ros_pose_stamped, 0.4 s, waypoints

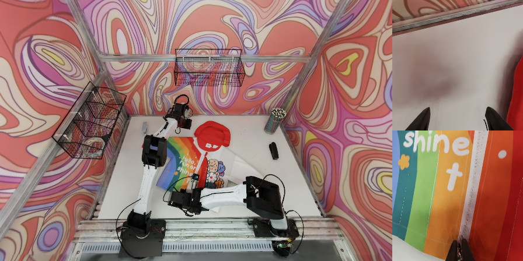R 152 110 30, 51 18 -84, -20 -92 -33, 4. L 618 123 53, 55 -26 -79, -32 -94 9, 56. Camera -126 66 878, 64 -1 -77, -1 -100 0
right_pose: {position: {x: 0.1523, y: 0.1099, z: 0.0298}, orientation: {x: -0.948, y: 0.141, z: -0.251, w: 0.135}}
right_gripper: {position: 0.0036}
left_pose: {position: {x: 0.6178, y: 0.1232, z: 0.0532}, orientation: {x: 0.936, y: -0.142, z: 0.309, w: 0.094}}
left_gripper: {position: 0.0558}

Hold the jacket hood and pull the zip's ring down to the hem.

right_pose: {position: {x: 0.1688, y: 0.1157, z: 0.0377}, orientation: {x: -0.931, y: 0.152, z: -0.276, w: 0.183}}
right_gripper: {position: 0.0001}
left_pose: {position: {x: 0.5338, y: 0.1300, z: 0.0772}, orientation: {x: 0.934, y: -0.199, z: 0.276, w: 0.111}}
left_gripper: {position: 0.0560}
